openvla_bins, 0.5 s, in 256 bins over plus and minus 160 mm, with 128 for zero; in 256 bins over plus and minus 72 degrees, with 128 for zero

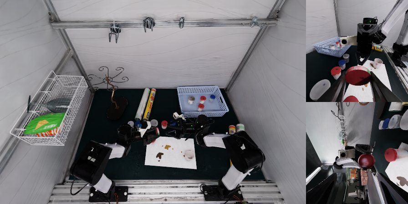R 89 155 797, -100 4 -3, 0 62 78, 90. L 21 174 816, 97 -16 20, 26 72 -65, 52. Camera 905, -1 -62 -78

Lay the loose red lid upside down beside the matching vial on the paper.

128 127 128 128 128 128 250 129 128 129 127 128 128 123
